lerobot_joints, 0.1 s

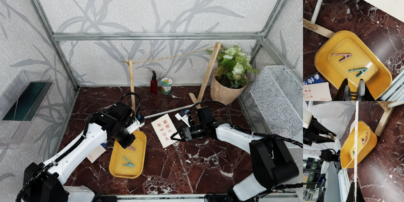R joints 19 91 49 -15 -63 8, 261 -57 144, -6 92 -38, 49 -31 -82, 1. L joints -29 76 65 -60 6 19, 240 149 165, 20 -24 -95, -76 -65 1, 20. Camera -123 50 886, 64 0 -77, -1 -100 0
{"right_j1.pos": 18.8, "right_j2.pos": 90.7, "right_j3.pos": 48.5, "right_j4.pos": -14.8, "right_j5.pos": -63.2, "right_j6.pos": 7.7, "right_grip.pos": 1, "left_j1.pos": -28.9, "left_j2.pos": 76.5, "left_j3.pos": 65.1, "left_j4.pos": -60.3, "left_j5.pos": 6.4, "left_j6.pos": 19.1, "left_grip.pos": 21}

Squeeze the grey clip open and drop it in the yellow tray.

{"right_j1.pos": 17.8, "right_j2.pos": 92.5, "right_j3.pos": 48.0, "right_j4.pos": -23.5, "right_j5.pos": -64.8, "right_j6.pos": 6.2, "right_grip.pos": 0, "left_j1.pos": -29.9, "left_j2.pos": 80.9, "left_j3.pos": 59.6, "left_j4.pos": -56.1, "left_j5.pos": 3.7, "left_j6.pos": 16.6, "left_grip.pos": 19}
